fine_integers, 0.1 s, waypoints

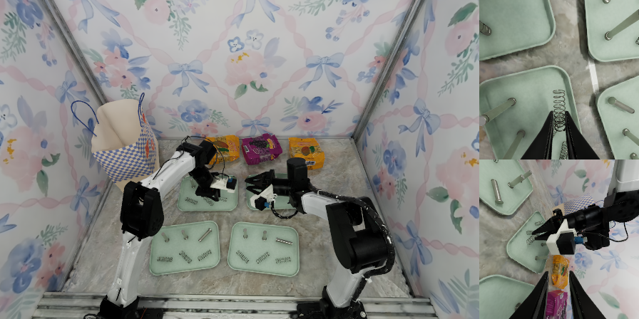R 386 -80 158, 30 92 -25, 39 12 91, 30. L 397 47 62, -16 -33 -93, -96 27 7, 16. Camera -103 -56 878, 64 1 -76, -3 -100 -3
38610,-7973,15767,-7945,-23388,-19219,3005,39719,4736,6182,17097,-22179,2323,1646

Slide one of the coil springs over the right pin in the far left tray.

38479,-7973,15688,-4230,-26187,-20323,3088,39732,5236,9182,19985,-19099,3261,0
